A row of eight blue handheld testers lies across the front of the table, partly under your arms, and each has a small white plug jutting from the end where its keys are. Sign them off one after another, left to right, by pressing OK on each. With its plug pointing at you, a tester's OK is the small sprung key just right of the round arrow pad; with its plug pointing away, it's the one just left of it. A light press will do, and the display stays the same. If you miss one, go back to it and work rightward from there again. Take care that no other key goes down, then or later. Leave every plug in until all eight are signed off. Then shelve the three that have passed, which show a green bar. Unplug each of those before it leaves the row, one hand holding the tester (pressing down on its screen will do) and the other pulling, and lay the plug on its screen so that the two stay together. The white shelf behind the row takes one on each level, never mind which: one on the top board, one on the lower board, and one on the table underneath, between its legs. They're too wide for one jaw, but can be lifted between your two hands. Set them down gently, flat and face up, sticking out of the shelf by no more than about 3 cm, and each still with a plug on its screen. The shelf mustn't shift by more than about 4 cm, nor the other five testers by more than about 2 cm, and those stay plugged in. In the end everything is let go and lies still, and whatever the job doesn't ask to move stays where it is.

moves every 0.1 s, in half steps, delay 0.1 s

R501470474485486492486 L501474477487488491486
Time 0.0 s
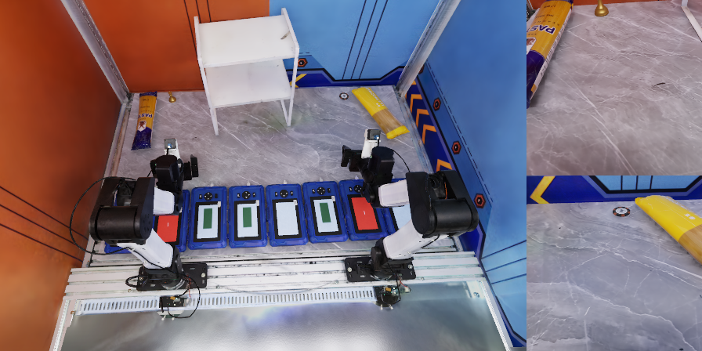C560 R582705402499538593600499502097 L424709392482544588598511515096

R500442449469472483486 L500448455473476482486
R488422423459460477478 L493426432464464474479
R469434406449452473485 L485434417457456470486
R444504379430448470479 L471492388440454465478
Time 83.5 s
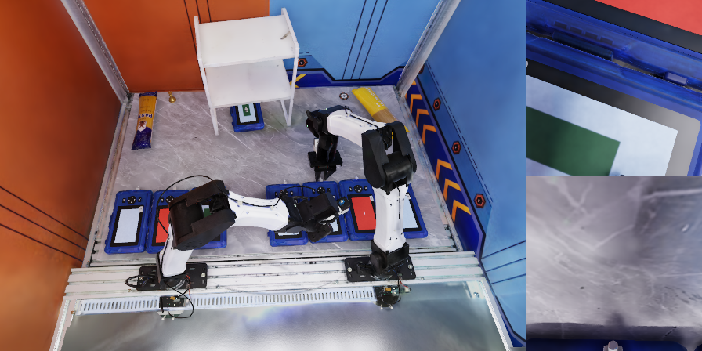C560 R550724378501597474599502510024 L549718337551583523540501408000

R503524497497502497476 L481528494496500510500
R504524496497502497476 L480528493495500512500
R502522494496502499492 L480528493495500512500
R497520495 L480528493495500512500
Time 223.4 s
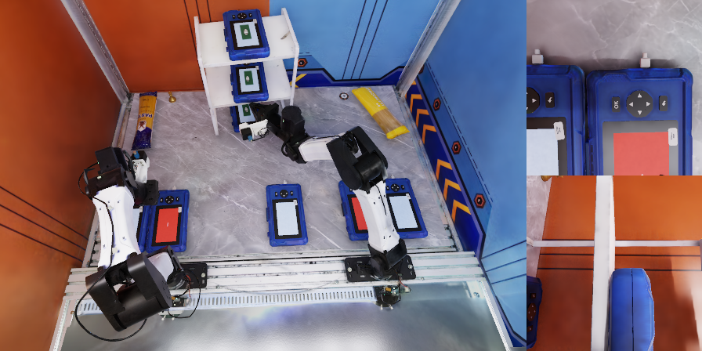C560 R489687431431501572497400498000 L415696349498594535600500505042

hold
hold
R505496467
R509492436
R518506393
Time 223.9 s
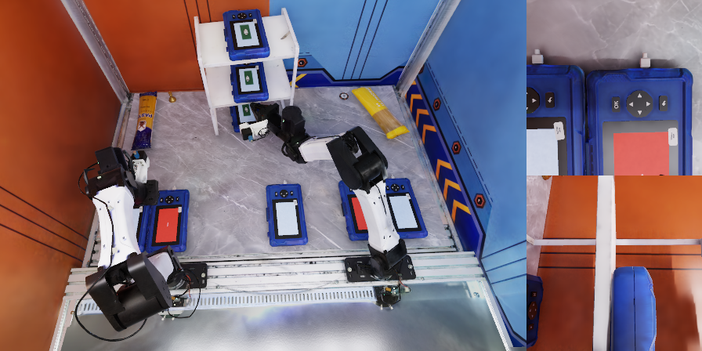C560 R491691430432504573495400501000 L415696349498594535600500505042

R516492364506498502500
R544458378507502517514
R581438409505510528511
R617428438501516538520
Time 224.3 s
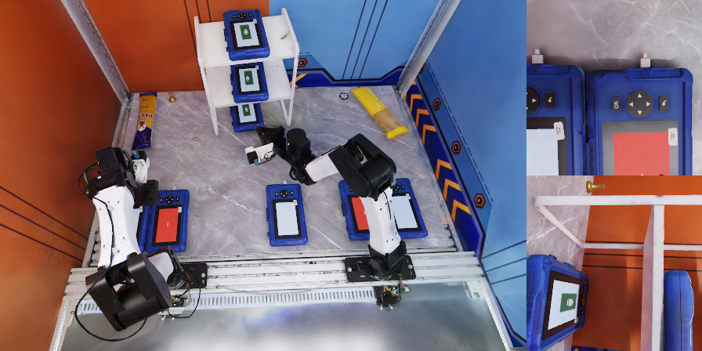C560 R497698411433510573493401508012 L415696349498594535600500505042

R636430452497520543511
R637436453493520544518
R630444447491516543512
R625448443491514543518
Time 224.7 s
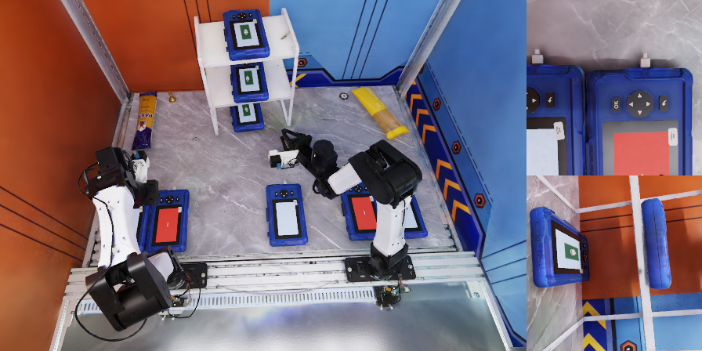C560 R521695405443507582509401514033 L415696349498594535600500505042

R624452441491514543512
R622458440488512543518 L500500500500500500538
R619460437488510543512 L500498500500500500538
R617464438488508540518 L500498500499500501521
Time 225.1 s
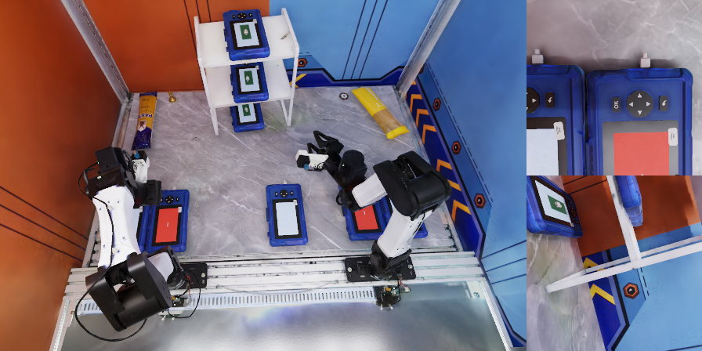C560 R542692400454505589526405519053 L415696349498594535600500505069

R612472436487506539512
R608482435485504538518
R605496433480502538512
R556506446483494528506
